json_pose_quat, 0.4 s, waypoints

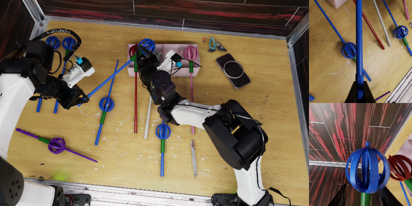R 479 41 182, 93 38 1, 4 -6 -100, 50. L 313 218 168, 12 -48 -87, -69 -67 27, 11. Camera 1 6 846, 40 -2 -92, 0 -100 2
{"right": {"position": [0.479, 0.041, 0.182], "rotation": [0.576, -0.596, 0.373, -0.417], "gripper": 0.050}, "left": {"position": [0.313, 0.218, 0.168], "rotation": [0.208, 0.901, -0.350, 0.150], "gripper": 0.011}}

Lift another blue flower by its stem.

{"right": {"position": [0.396, 0.014, 0.146], "rotation": [0.469, -0.716, 0.365, -0.366]}, "left": {"position": [0.326, 0.232, 0.176], "rotation": [0.171, 0.923, -0.296, 0.178], "gripper": 0.009}}
